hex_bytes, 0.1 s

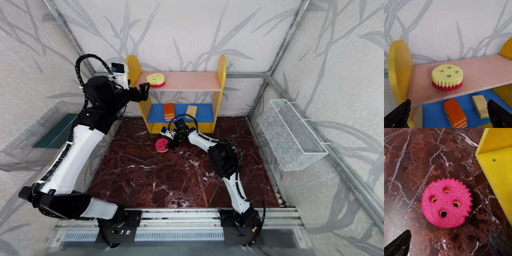R -155 711 472, -69 70 20, 26 -1 96, 95. L -244 305 513, 26 5 96, 97 -1 -26, 95. Camera 799, 0 77 64, 100 0 0

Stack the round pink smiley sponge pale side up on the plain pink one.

7FD8027FC800800800000800800800800800800000
